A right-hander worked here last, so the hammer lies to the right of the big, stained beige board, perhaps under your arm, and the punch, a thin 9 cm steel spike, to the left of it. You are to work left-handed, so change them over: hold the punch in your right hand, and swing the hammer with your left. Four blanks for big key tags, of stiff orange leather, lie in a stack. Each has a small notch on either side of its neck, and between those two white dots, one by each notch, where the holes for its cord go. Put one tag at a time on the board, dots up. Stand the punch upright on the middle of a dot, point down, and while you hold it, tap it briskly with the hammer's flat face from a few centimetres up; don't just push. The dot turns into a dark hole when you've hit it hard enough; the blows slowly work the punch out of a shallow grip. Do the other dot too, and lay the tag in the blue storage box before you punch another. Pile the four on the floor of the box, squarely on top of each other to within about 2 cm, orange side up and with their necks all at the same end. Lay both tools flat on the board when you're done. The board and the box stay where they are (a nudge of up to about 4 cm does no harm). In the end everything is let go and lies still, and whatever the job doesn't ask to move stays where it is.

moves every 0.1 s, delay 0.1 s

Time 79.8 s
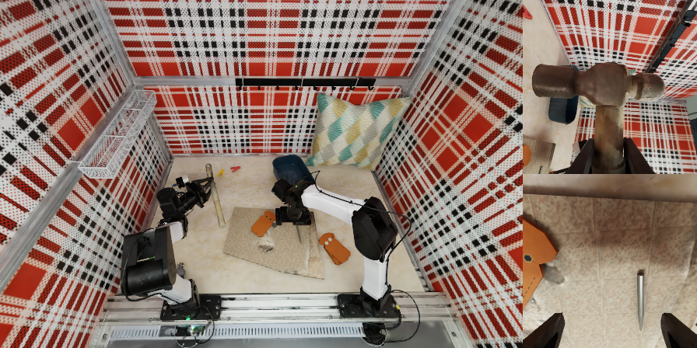C550 R527703355503599513600498493082 L453665382562504578498400508022

R451499515524546489500
R456501516525548489500
R470497513523541490500
R485495510519534490500
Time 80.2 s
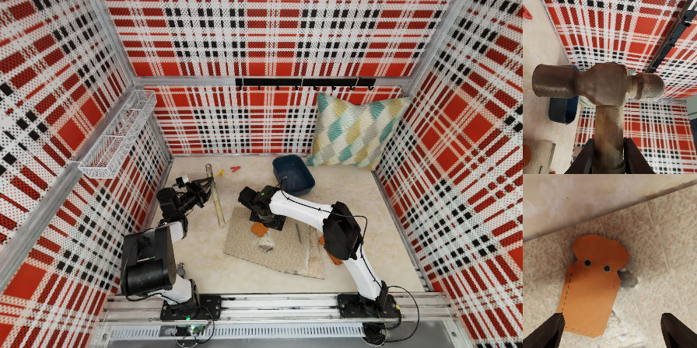C550 R503705358516594530589499455082 L453665382562504578498400508022

R505493505512523491500
R514493504508515491500
R519495501505508492500
R513496502504504493500
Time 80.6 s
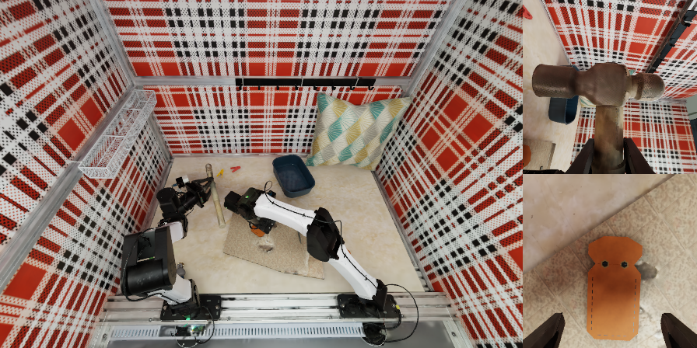C550 R502704359525591533580500440082 L453665382562504578498400508022

R510498503503502494500
R509498502503501494500
R506498502502501496500
R503500502502500497500
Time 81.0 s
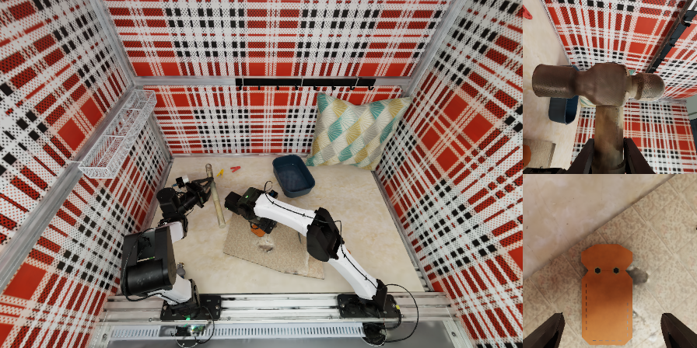C550 R504703360529589535579499438082 L453665382562504578498400508022

hold
hold
hold
hold
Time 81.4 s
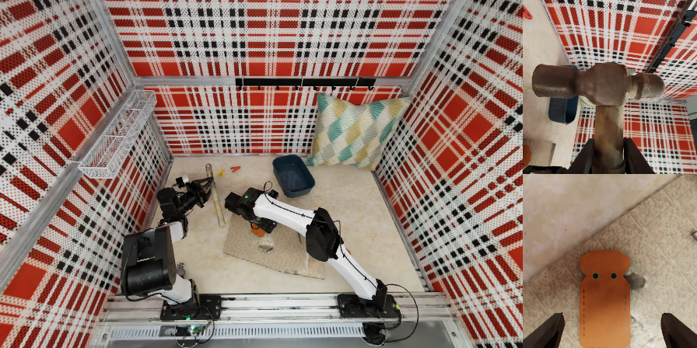C550 R505703360531588536578498438082 L453665382562504578498400508022

R498499499
hold
hold
hold
hold
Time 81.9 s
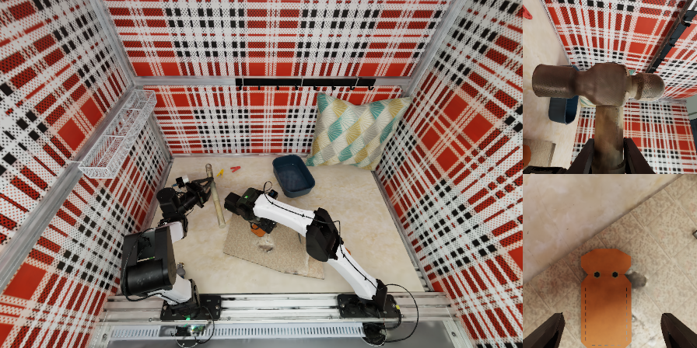C550 R504703360530588536579498438082 L453665382562504578498400508022

hold
R499508501
R497516502
R495526503
R494534504
R496532503
R497526503
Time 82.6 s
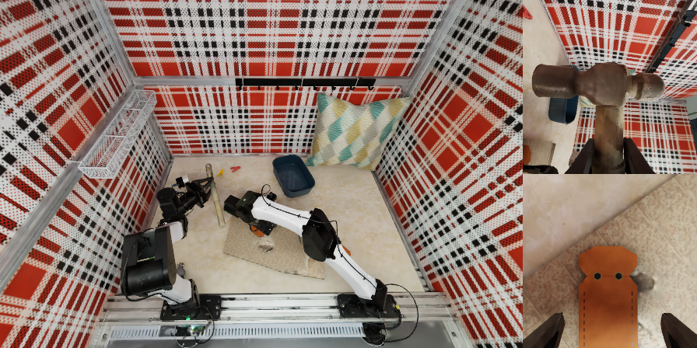C550 R504711361532588535579497438082 L453665382562504578498400508022

R497517503
R497511503
R498509502
R499507501
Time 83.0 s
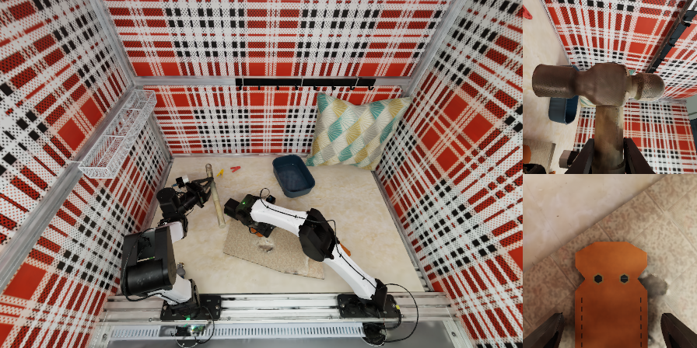C550 R503714361530588536579498438082 L453665382562504578498400508022

R500506501
R500505501
R500505501
R501505501
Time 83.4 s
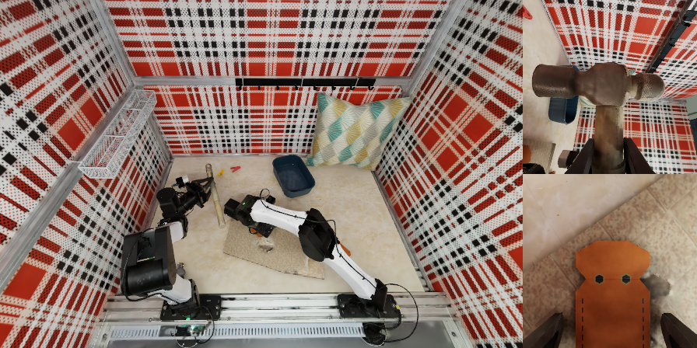C550 R503714361530588536579498438082 L453665382562504578498400508022

R501505500
R501503500
hold
hold
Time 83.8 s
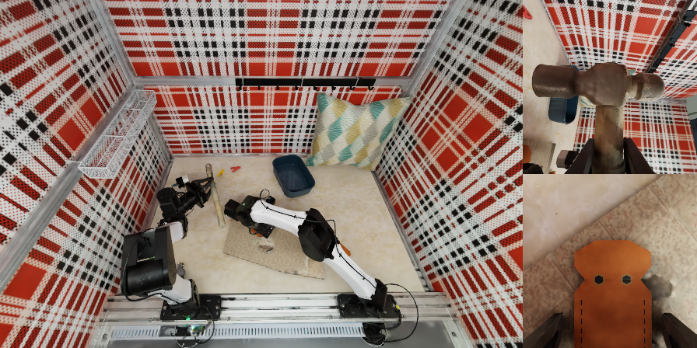C550 R503715361530588536579498438082 L453665382562504578498400507022

R500501500499499501495
R500501500499499500495
R501501499499499500492
R501501498498499500492
R502501497498500500492
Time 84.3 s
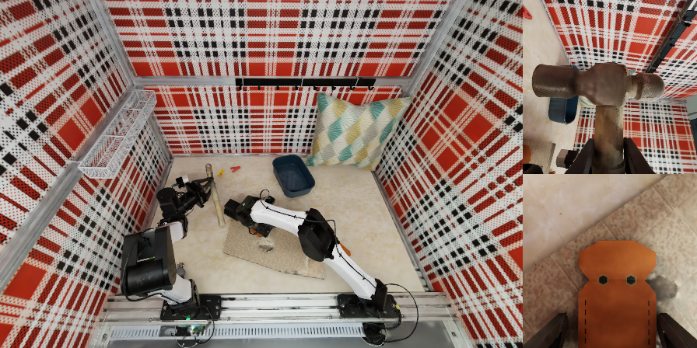C550 R502715362529588538579500439072 L453665382562504578498400507022

R503501496498500499492
R503501495498500499492
R503500496498500499492
R503500496498501499492
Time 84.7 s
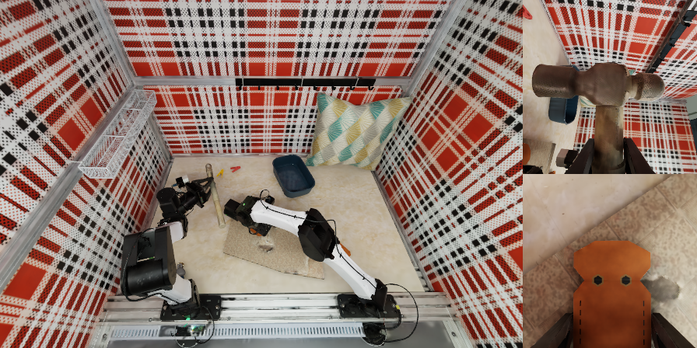C550 R502715362529588538580500439064 L453665382562504578498400507022

R503501496498501499495
R502501496498501499495
R503500497498501499506
R503500497
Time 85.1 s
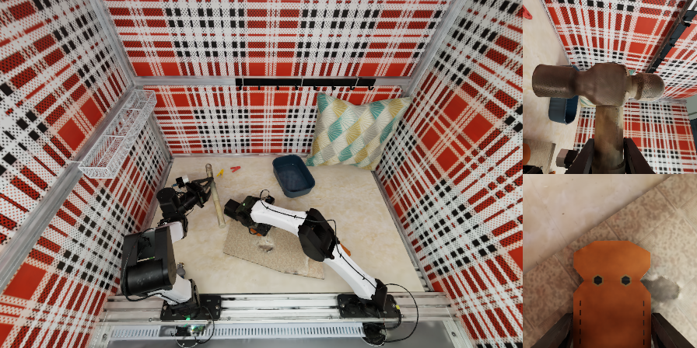C550 R502715362529588538580500439064 L453665382562504578498400507022

R503500497
R502500497
R502500498
hold
hold
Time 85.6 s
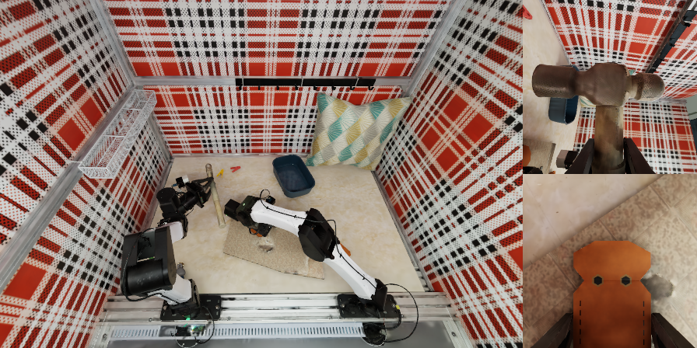C550 R503715361530588536579498439064 L453665382562504578498400507022

hold
R499501502
R499501502
R498501502
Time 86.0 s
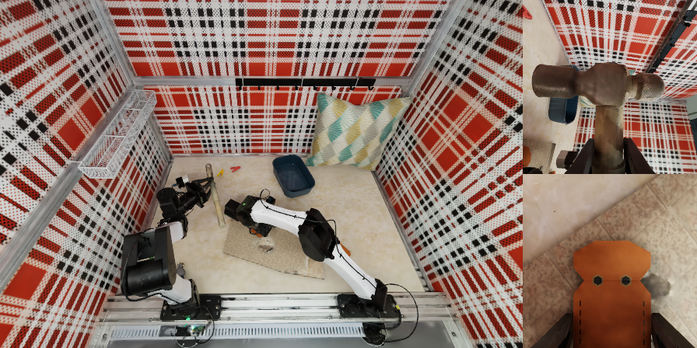C550 R503715360530589535579497439064 L453665382562504578498400507022

R498501502
R500494502
R501486502
R505468504501499501500
R508451507502498502500
R513439522504491503500
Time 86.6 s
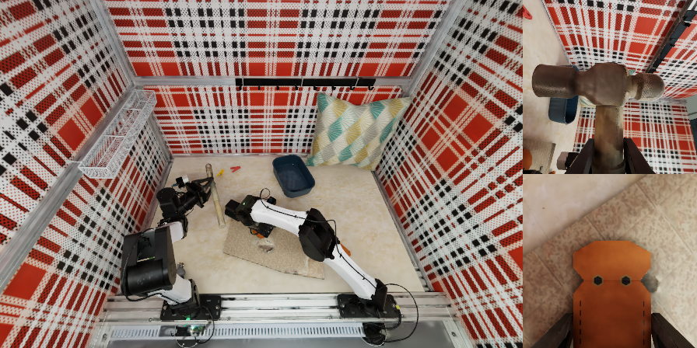C550 R505714358534589530579491439064 L453665382562504578498400507022

R517431537507484505500
R523429554508474507500
R527433564509466508500
R524444570510462508500
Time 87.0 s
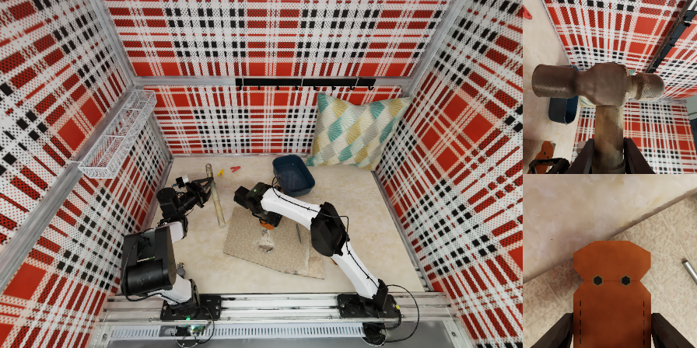C550 R516701368528591531588488454064 L453665382562504578498400507022

R519452573511460508500
R513460573512462508500
R511464571513464508500
R510466570515468508500
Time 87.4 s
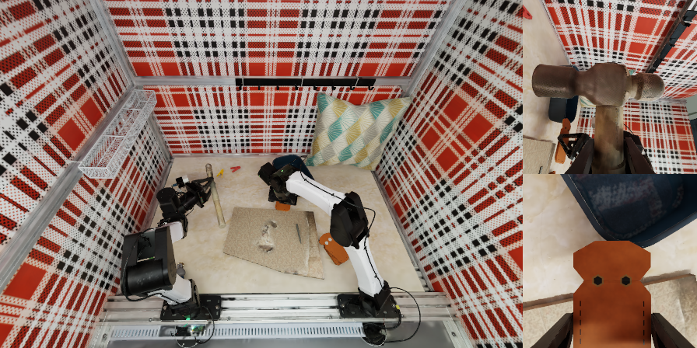C550 R528698385515593533598491484064 L453665382562504578498400507022

R511468569516471508500
R511469570517473507500
R511471573517474507500
R510475575517475506500
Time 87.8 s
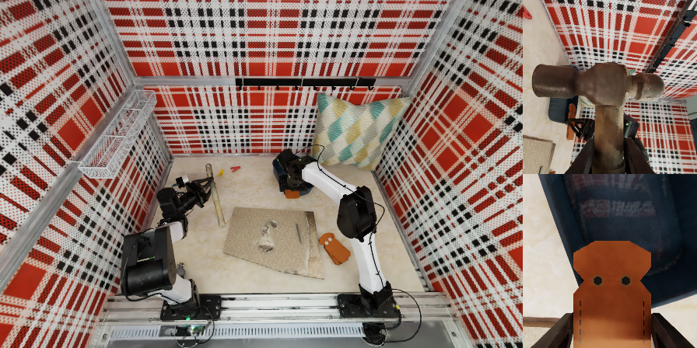C550 R538696401501593536600496507064 L453665382562504578498400507022

R512481572516476505500
R508482559515480504500
R504479547514483504500
R497475533513488503500
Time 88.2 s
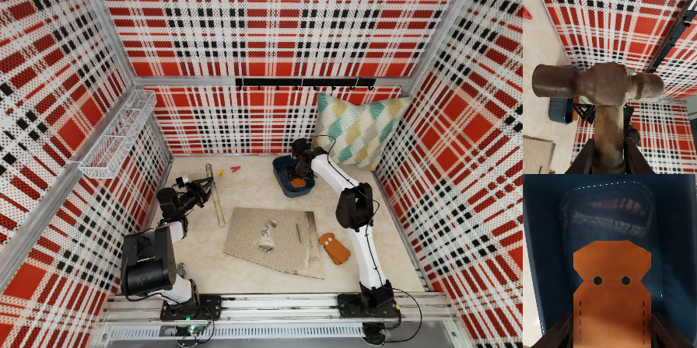C550 R545699416492592538597499523064 L453665382562504578498400507022

R492472525513492503500
R490473519512495503500
R491475519512497502500
R492475520513498502500
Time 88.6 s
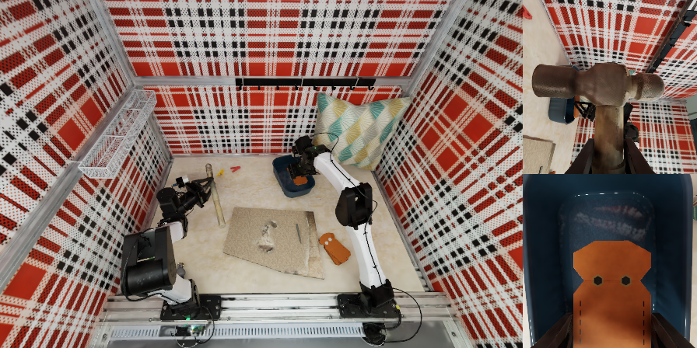C550 R545699417489592537596500528064 L453665382562504578498400507022

R492475521513499502500
R493477520513499503500
R493478517511500503500
R495481514509500502500
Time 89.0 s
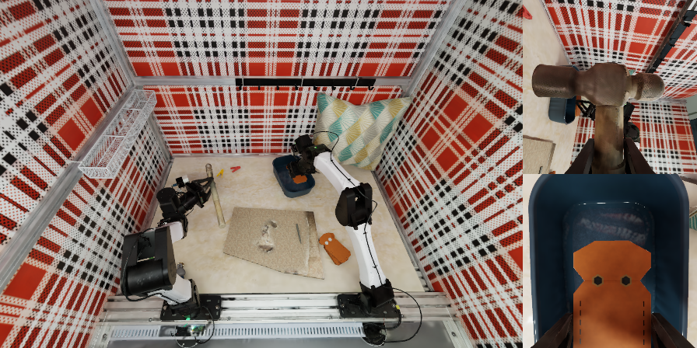C550 R544697420487590542595500530064 L453665382562504578498400507022

R497484509507500501500
R498487506505500501500
R500490503503501500500
R502492501
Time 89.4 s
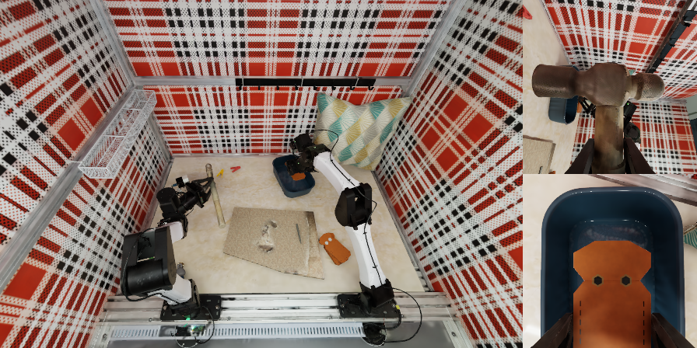C550 R543695423486588546595500530064 L453665382562504578498400507022

R502493499
R501493499
R501494499
R500495499
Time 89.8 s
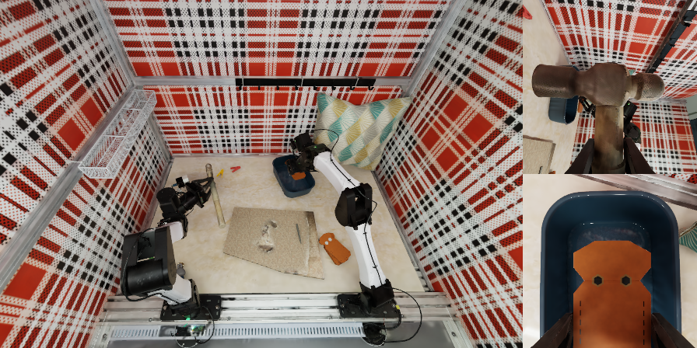C550 R543694423487587547595499530064 L453665382562504578498400507022

R500497498
R501499498
R500501498
R500503498
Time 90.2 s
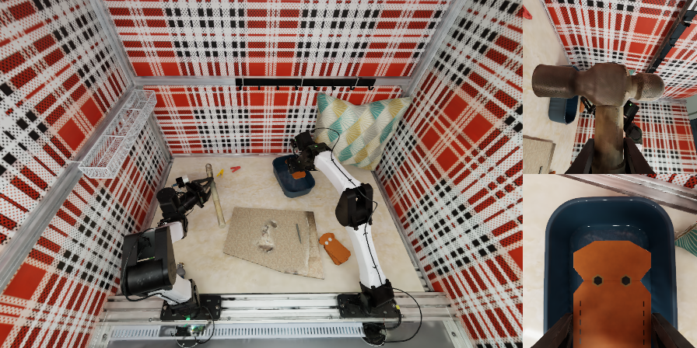C550 R543692423486587547595499530064 L453665382562504578498400507022

R500503499
R500502500
R500502500
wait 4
R499507502
R498512504
R497525508500499500500
R495538512
